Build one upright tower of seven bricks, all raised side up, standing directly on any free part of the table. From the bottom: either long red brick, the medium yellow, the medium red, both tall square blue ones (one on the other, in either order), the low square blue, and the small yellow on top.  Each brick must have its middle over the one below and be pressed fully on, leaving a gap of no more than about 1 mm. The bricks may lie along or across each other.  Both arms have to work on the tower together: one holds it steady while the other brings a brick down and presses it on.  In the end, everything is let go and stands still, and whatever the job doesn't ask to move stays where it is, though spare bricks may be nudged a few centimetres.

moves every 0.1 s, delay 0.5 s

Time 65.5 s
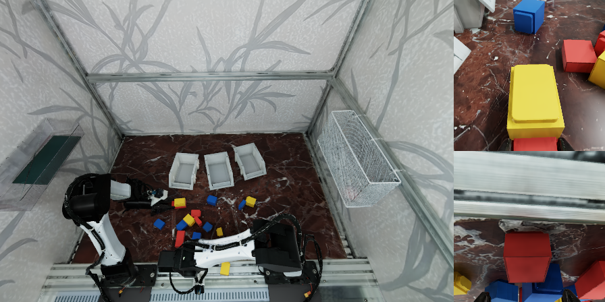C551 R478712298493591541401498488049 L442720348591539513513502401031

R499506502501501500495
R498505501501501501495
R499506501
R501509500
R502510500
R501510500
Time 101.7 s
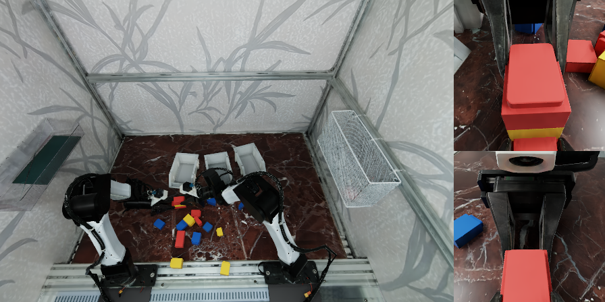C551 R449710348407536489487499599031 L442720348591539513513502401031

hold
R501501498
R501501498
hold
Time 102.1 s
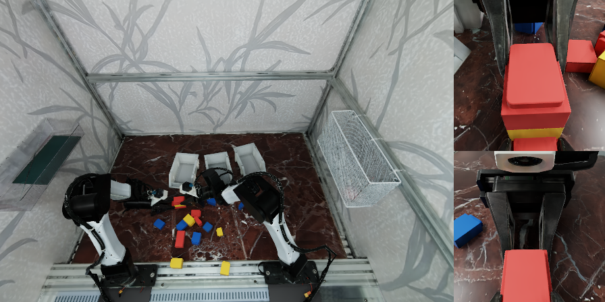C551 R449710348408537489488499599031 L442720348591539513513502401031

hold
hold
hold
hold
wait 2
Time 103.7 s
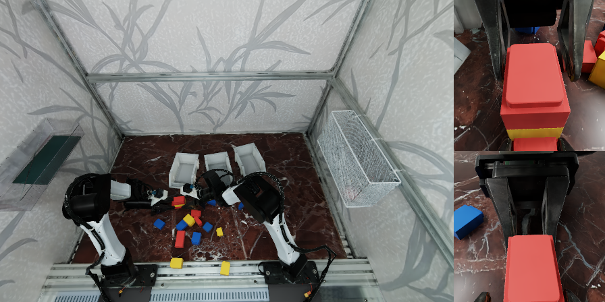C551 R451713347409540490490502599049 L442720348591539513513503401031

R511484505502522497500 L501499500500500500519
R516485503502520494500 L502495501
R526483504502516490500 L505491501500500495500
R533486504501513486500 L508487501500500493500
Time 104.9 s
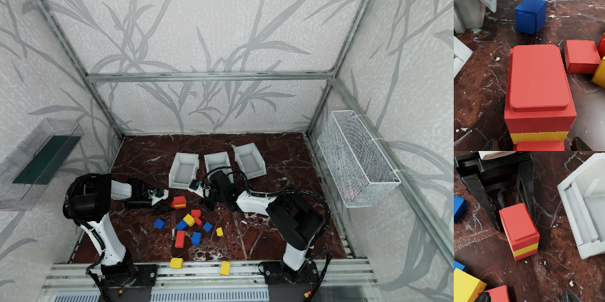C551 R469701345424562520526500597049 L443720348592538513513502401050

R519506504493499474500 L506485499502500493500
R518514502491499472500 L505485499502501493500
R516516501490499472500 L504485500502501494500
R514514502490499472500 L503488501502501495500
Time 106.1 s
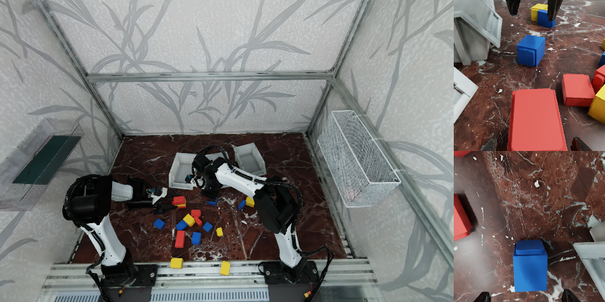C551 R483705352487599507532497595049 L447714349596526514514502401050

R512508489494500489500
R507508493495499492500
R503510494496499495500
R502510495497499496500
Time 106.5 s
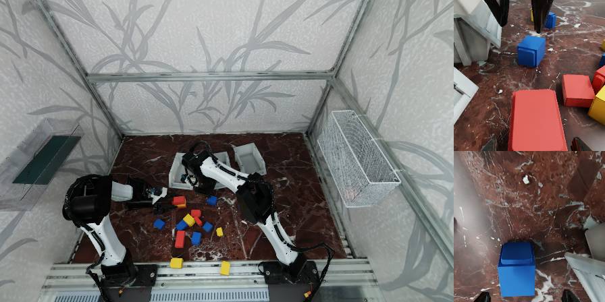C551 R482708355509600501531496595049 L447714349596526514514502401050

R501508495497499497500
R501508495497499497500
R501508495497499497500
R501508495498499497500
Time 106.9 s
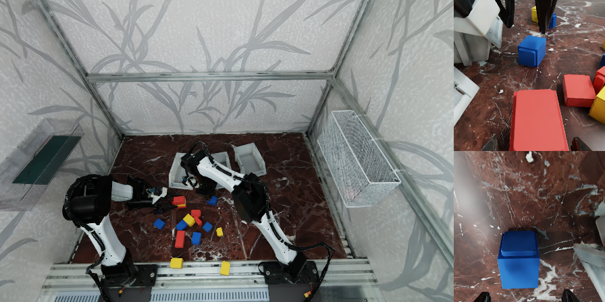C551 R484709354517598497531498595049 L447714349596525514514502401050

R501508495497499497500
R501507495498499497500
R501505496498499498500
R501501498
R501498500
R501498500
R500498500
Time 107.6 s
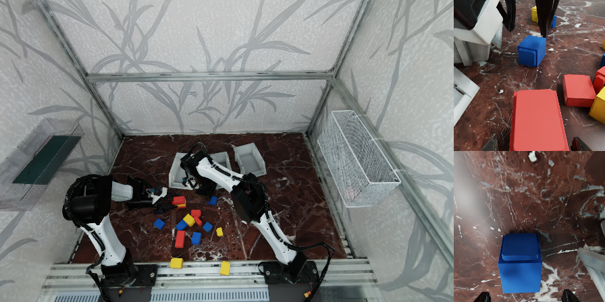C551 R484711353519598496530498595049 L447714349596525514514502401050

R500498501
R500498501
R500498501
R500498501
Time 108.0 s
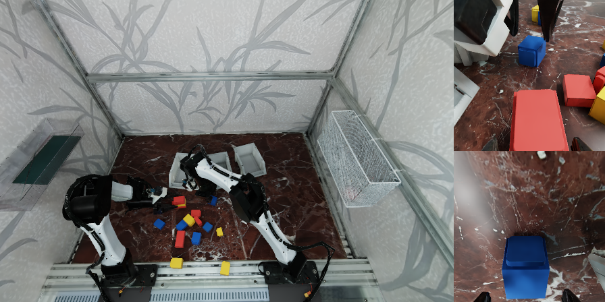C551 R485712352521598494530499595049 L447714349596525514514502401050

R500498501
R500498501
hold
R500498501
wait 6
R499502500500500500495 L500500499
R499504501500500500495 L500501498500501500500
R499507501 L500501498500501500460
R499510501 L500500499500501500460
R499512500 L500500500500501500467
R500515500 L500500501500501500470
R501516500 L500500501500500500470
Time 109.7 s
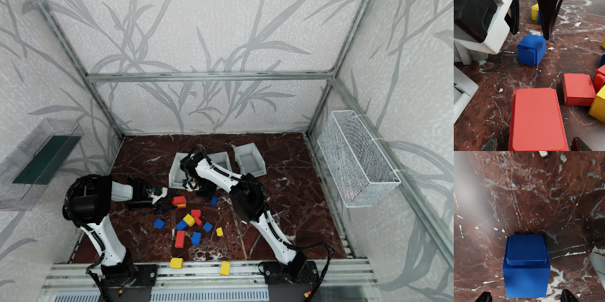C551 R485712352521598494530499595046 L447714349596526514514502401050

R501516500 L500500502500500500470
R501516500 L500500502
R500516499 L500500502
R500514500 L500500502
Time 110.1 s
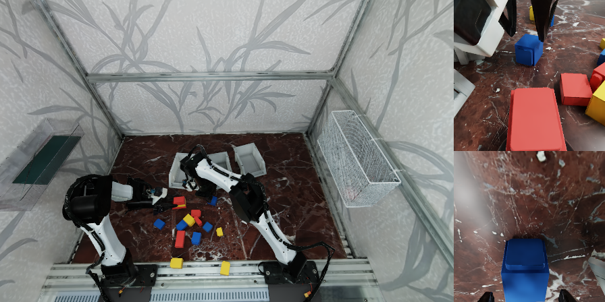C551 R484713353520598495530499595045 L447714348596526513513502401031

R500512500
R501510500
R501510499
R501510498
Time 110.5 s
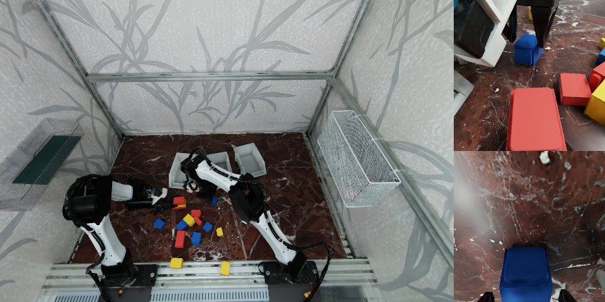C551 R485715352520598495530499595045 L447714348596526513513502401031

R502510498
R502509499
R501507499
R500505499
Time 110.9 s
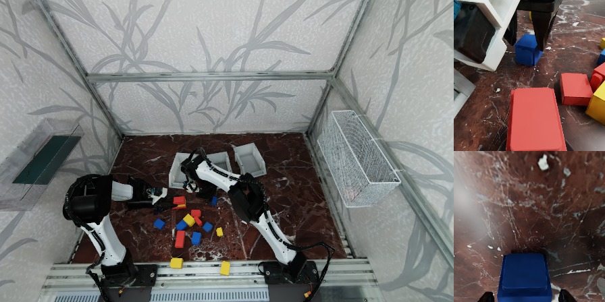C551 R484716353520598495530499595045 L447714348596526513513502401031

R501505499
R501504499
R501503499
hold
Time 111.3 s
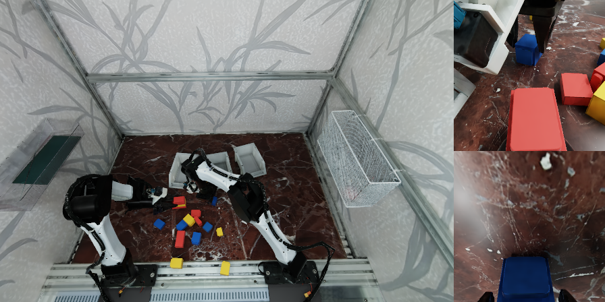C551 R484717353520598495530499595045 L447714348596526513513502401031

hold
hold
hold
R500500500500501500460
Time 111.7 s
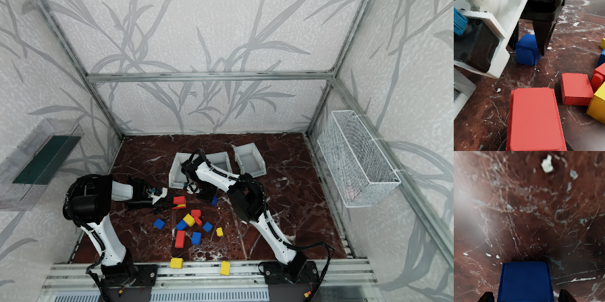C551 R485719352520598494530499595045 L447714348596526513513502401031

R500500500500501500460
R500500500500501500470
R500500500500501500470
R500500500500501500470
hold
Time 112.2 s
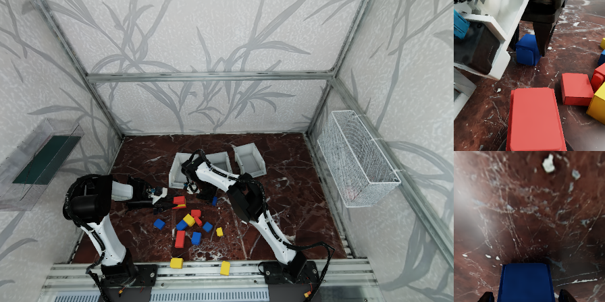C551 R485719352521598494530499595038 L447714348596526513513502401031

R500493500
R500485500500500501490
R497477500502498506490
R493469501504497511490
R489465501507495518490
R484461502510493525490
R479462505511492530490
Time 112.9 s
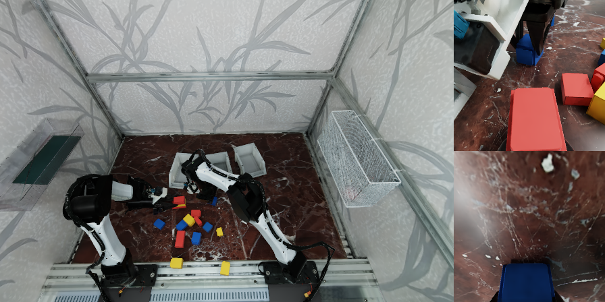C551 R485719352521598494530499595031 L447714348596526513513502401031

R475465509512492532490
R472468512512491533490
R471469511511491534490
R470466510511490535490
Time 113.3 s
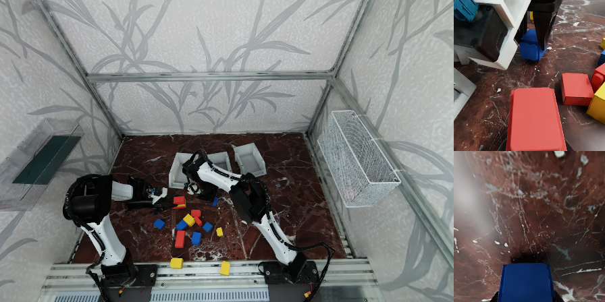C551 R485716350516599495528500596031 L447714348596526513513502401031

R469463511512490536490
R468460511512490536490
R468459510512490537490
R468458510511490537490
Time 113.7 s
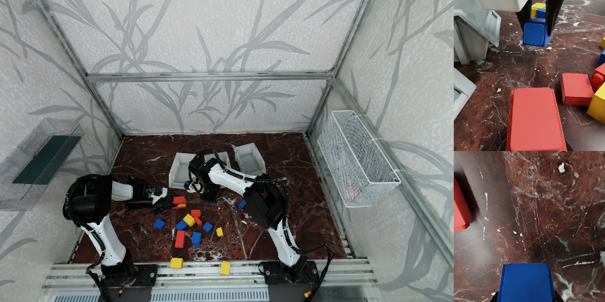C551 R484711349494600501523500597031 L447714348596526513513502401031

R468456509511489537490
R468454509512489538490
R468451508512489538490
R470450506512489538490
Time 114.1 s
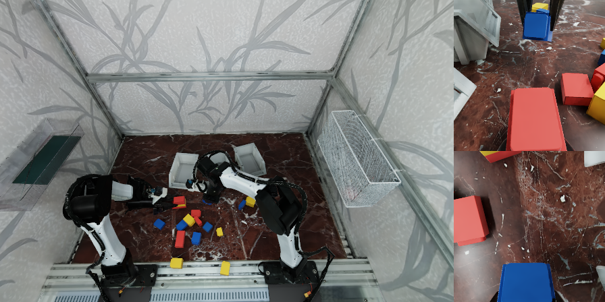C551 R480708349469595504518502598031 L447714348596526513513502401031

R470447507512489539490
R472445506511489539490
R473444505511489539490
R474442504510489540490
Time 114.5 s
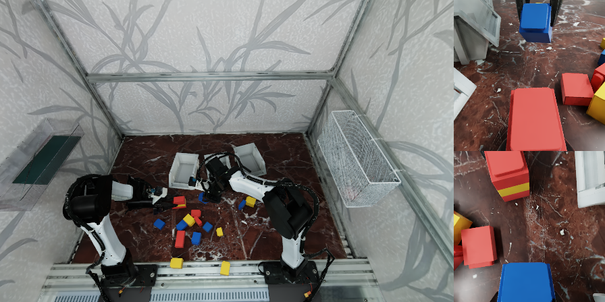C551 R476705349445584504512504599031 L447714348596526513513502401031

R475443503510489539490
R477444502509489539490
R479449501508488538490
R482454499507488536490
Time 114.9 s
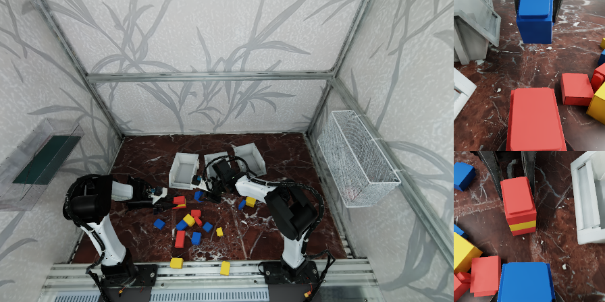C551 R471701349425566502506504600031 L447714348596526513513502401031

R484453498507489535490
R487455497507490531490
R489457496507492527490
R490465495507494519490
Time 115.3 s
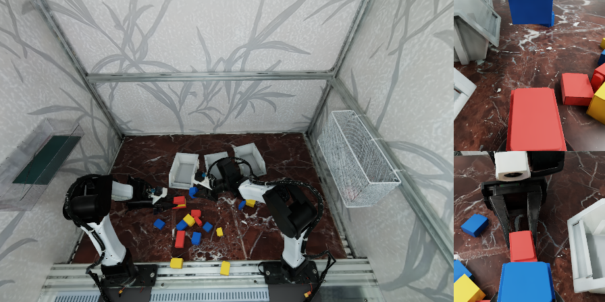C551 R466693350409541498499503600031 L447714348596526513513502401031

R491472495507495513490
R488481496505497508490
R483489495503497505490
R479495496501497503490
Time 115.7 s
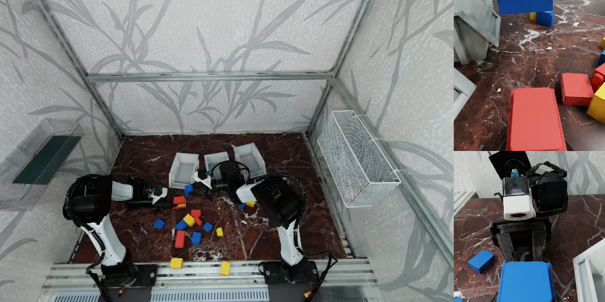C551 R461689351402516492493506600031 L447714348596526513513502401031

R479496499501499502490
R484492502502500502490
R487491503502501503490
R488490503503500503490
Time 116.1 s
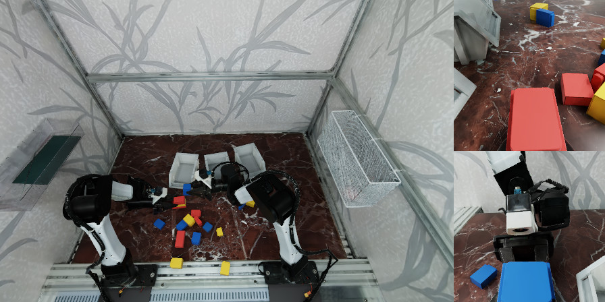C551 R459688350401509490490507599031 L447714348596526513513502401031

R487492503502500503490
R487491502502500503490
R488489502503500503490
R489488502503500503490
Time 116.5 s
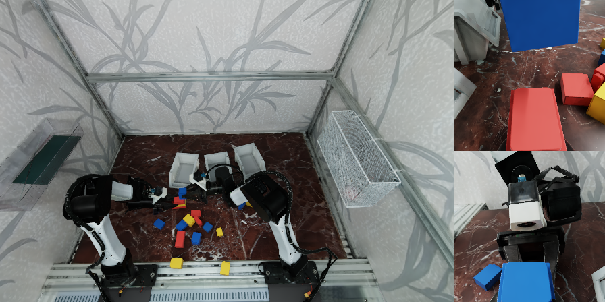C551 R455692348401511487489512599031 L447714348596526513513502401031

R489488503504500504490
R488489503504500504490
R488490502503499504490
R490486502504499504490
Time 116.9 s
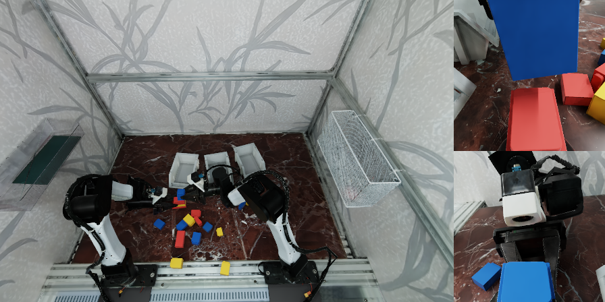C551 R453695348402513487489515598031 L447714348596526513513502401031

R492483503505500505490
R493481503505500505490
R494481503506500505490
R494480502506499505490
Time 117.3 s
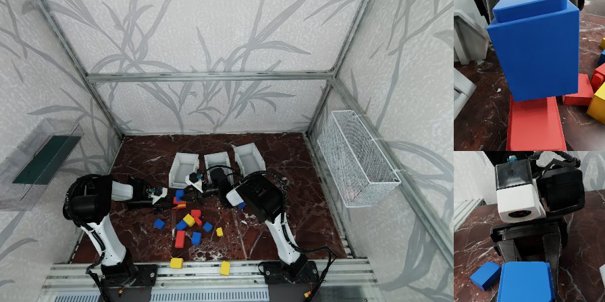C551 R451697348402515487490517598031 L447714348596526513513502401031

R494480502506499506490
R494481502506499506490
R496485501505499505490
R498489500503500503490
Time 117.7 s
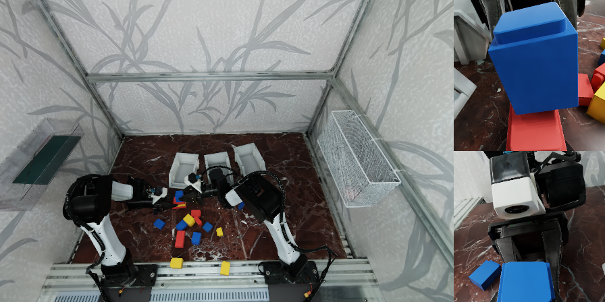C551 R450698348402516487490519598031 L447714348596526513513502401031

R500493500
R500495500
R500496500
R501497500
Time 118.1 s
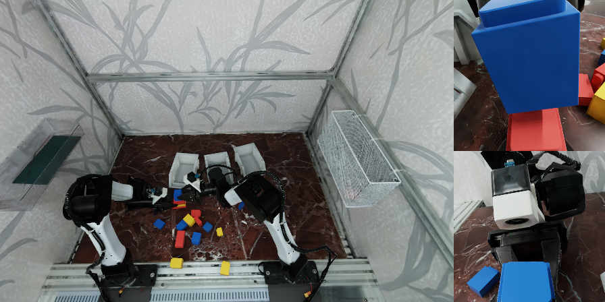C551 R449695348402513487490516598031 L447714348596526513513502401031

R501497500
R500497500
R501497500
R501497500
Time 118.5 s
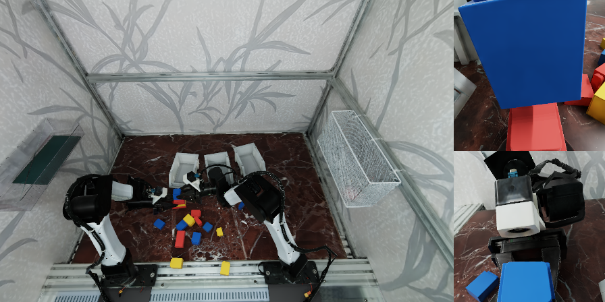C551 R448694348402512487489514598031 L447714348596526513513502401031

R500498500
R500498500
hold
hold
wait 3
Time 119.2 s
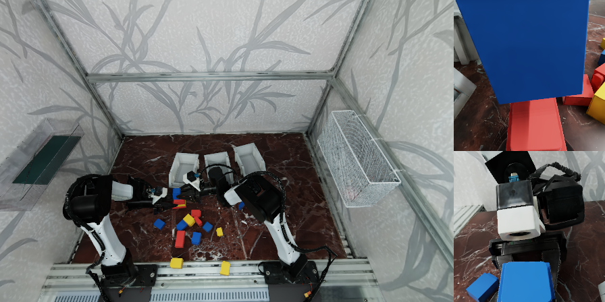C551 R448693348401511487489514598031 L447714348596526513513502401031

R498507500
R496512500499499499490
R495516501
R494519501498499498490
R494522502498499498490
R495523501497499497490
R497523501497499497490
R497520501497499498490
R498520501497499498490
R498520501497499497490
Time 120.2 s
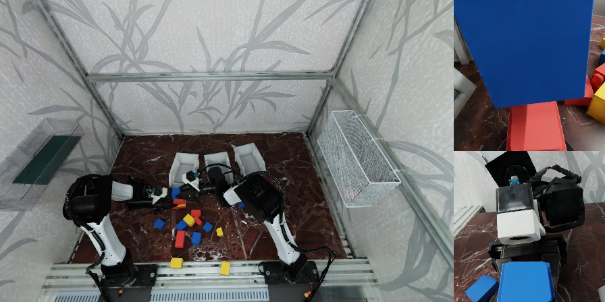C551 R447693348401511487489513598031 L447714348596526513513502401031

R498519501498499498490
R498518501498499498490
R499519501498499498490
R499519500498499497490
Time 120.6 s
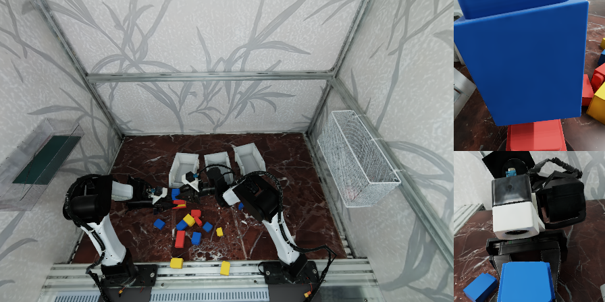C551 R447695349402512487489514598031 L447714348596526513513502401031

R499519500498499498490
R499519500498499498490
R499520500498499497490
R499519500498499498490
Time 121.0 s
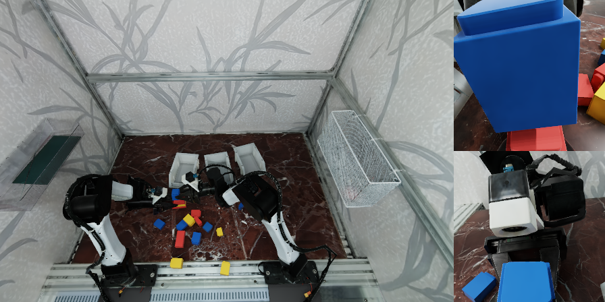C551 R447696349402512487489515598031 L447714348596526513513502401031

R499518500498499498490
R499518500498499498490
R499518500
R499515500
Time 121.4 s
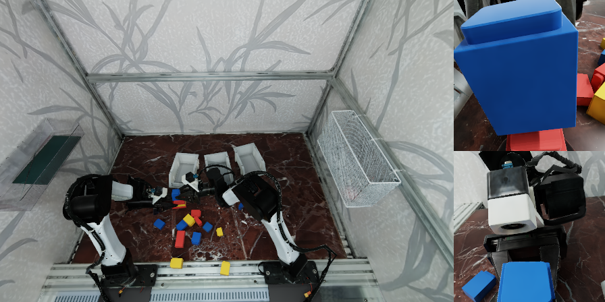C551 R447696349402512487489515598031 L447714348596526513513502401031

R499507500
R500503499
R501503499
R501503498
R501503498
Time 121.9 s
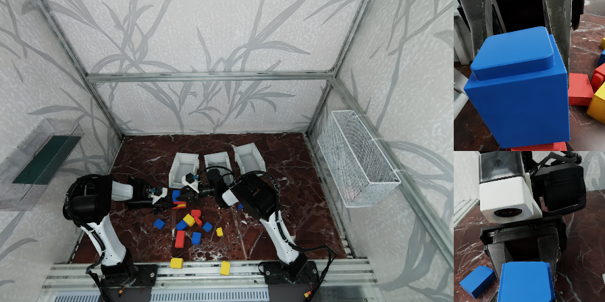C551 R446700349402514487489517598031 L447714348596526513513502401031

R501503499
R501503499
R501503499
R501502499
R500502499
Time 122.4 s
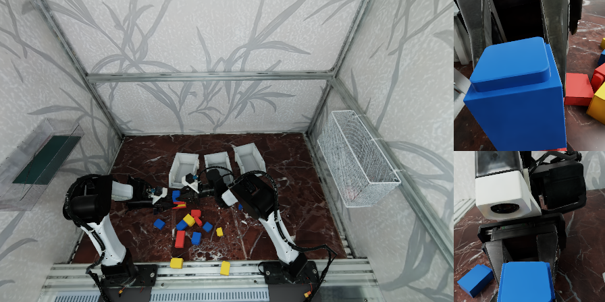C551 R446700349402513486489517598031 L447714348596526513513502401031

R500502500
R501502500
R500502500
R500502500
R500502500
R500502500
R500502500
R500502500
R500502500
R500502500
R501506499498501498490
R502511499497501497490
R503513498496501496490
R503516498495501496490
R503517493494499495490
R503519488493498495490
R504520483493496495490
R504522478492494494490
R504520479492495495490
R503517480493495495490
R502517480493494495490
R501516480493494495490
R501516480493494495490
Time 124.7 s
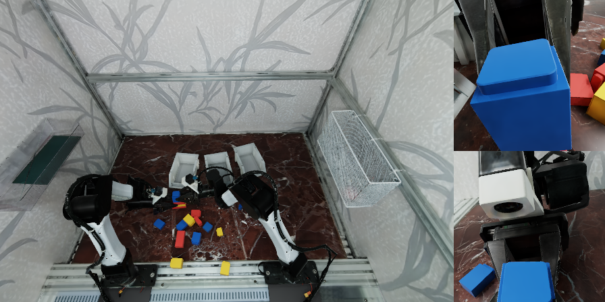C551 R446701348402514485488517598031 L447714348596526513513502401031

R501516480493494495490
R501516480493494495490
R501516480493494495490
R500516485496496493490
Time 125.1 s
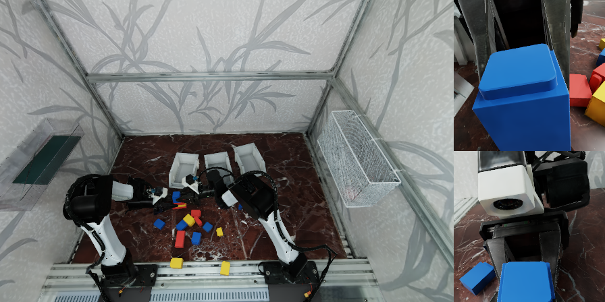C551 R446701348402514485488517598031 L447714348596526513513501401031

R500516489498498490490
R501519489500499488490
R501523489501500487490
R503526491503501488490
R504529493504502489490
R505532495503503490490
R506535497502504489490
R507538496498505486490
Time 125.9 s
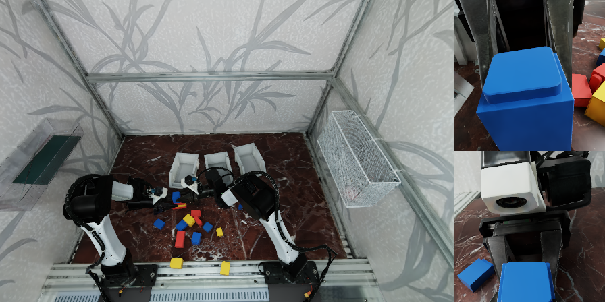C551 R446701348402517486488512598031 L447714348596526513513501401031

R508540495495506483490
R508540495493505484490
R508540495493505485490
R508540495492505486490
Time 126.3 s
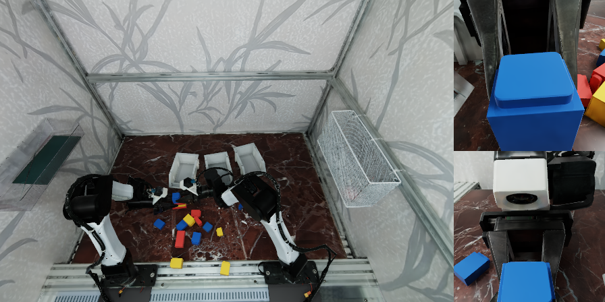C551 R446702348403519487487503599031 L447714348596526513513501401031

R508540495492505486490
R506530496495504490490
R504521498497503495490
R501509499499503497490
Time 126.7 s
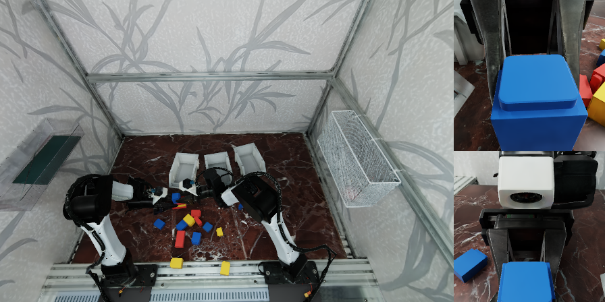C551 R446702347403521488487500599031 L447714348596526513513501401031

R499498501500503499490
R499499502500503499490
R499500502499503499490
R499500502500503499490
R499500501500503499490
R499500502500503499490
R499500502500503499490
R499500501500502499520
R499500502500502499520
R500498502500501499518
R501491505503501502500
R507479508504501503500
R512469508505500504500
R525464503506497500500
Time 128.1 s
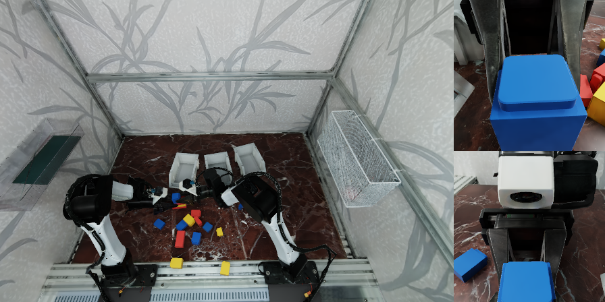C551 R446703347403523487487501599040 L447714348596526513513502401031

R536460498507493497500
R529461497507492499500
R531468490508488496500 L499500500500500500521
R535479484508486491500 L499500500500500500521
